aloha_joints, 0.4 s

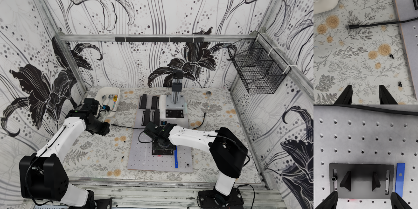R joints 50 101 68 -47 16 54, 259 -65 72, 33 -4 -94, -10 -100 0, 69. L joints -8 88 70 -54 6 14, 334 249 146, 32 -12 -94, -38 -93 -1, 38. Camera -128 -11 869, 65 -3 -76, -7 -100 -2
[-0.132, 1.533, 1.230, -0.939, 0.098, 0.246, 0.42, 0.873, 1.756, 1.190, -0.822, 0.272, 0.950, 0.76]

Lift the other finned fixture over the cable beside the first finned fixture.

[-0.132, 1.533, 1.230, -0.939, 0.098, 0.246, 0.42, 0.874, 1.817, 1.131, -0.695, 0.274, 0.950, 0.77]
